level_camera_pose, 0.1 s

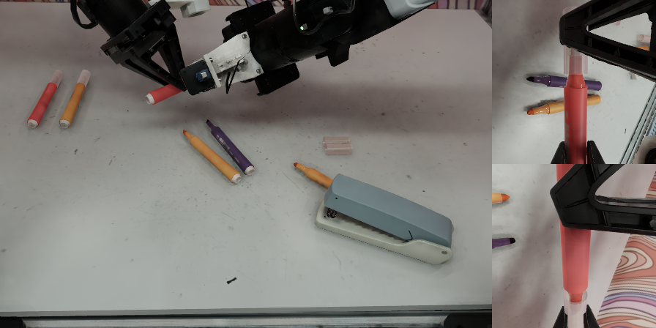R -12 314 500, -51 64 57, -42 -77 48, 14. L -79 311 450, 60 78 -20, 55 -57 -61, 14. Camera 411, 2 71 70, 100 -3 0
R497579375449564557458423548014 L480578362560578480555443439014

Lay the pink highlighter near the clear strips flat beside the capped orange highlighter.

R494579373446564555458423548000 L480578363560578481555443439000
